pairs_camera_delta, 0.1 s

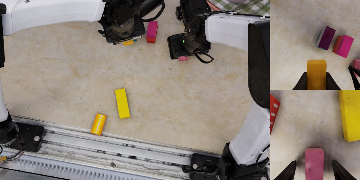R 151 -128 823, -9 8 99, 98 -18 10, 64. L -26 -163 738, 4 -1 100, 97 -24 -4, 28. Camera 717, 1 -40 -92

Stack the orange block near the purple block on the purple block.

R: position x=+0 y=+0 z=+0 rotation rx=-0.1 ry=+0.0 rz=+0.0 grip=+1 | L: position x=+6 y=-31 z=+8 rotation rx=-1.1 ry=+0.2 rz=+10.9 grip=-11
